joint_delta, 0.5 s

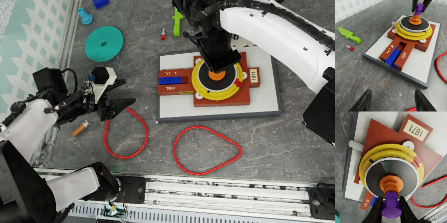R joints 45 130 127 -85 0 107, 312 14 133, 2 2 -100, -88 -47 -3, 24. L joints 24 75 32 -33 61 76, 254 259 110, 47 -74 -47, -85 -53 -2, 58. Camera -1 3 712, 31 21 -93, 7 -98 -20

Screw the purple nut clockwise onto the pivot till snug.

R500500500500500489497 L500500500500500500501
